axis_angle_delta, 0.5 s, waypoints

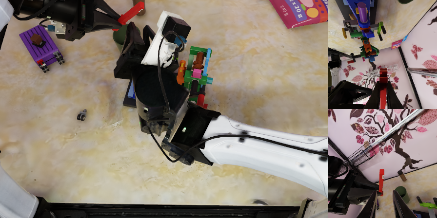R 338 65 307, 98 21 5, 20 -82 -53, 31. L 387 121 279, 20 -78 -59, 96 4 28, 11. Camera -2 12 712, 41 1 -91, 1 -100 -1

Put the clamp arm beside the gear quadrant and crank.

right position: -0.2 0.3 1.0; rotation: 0.89 -0.37 -0.27 3.1; gripper: 3.2
left position: 0.0 -0.4 0.3; rotation: -0.85 -0.11 -0.52 2.1; gripper: 0.0
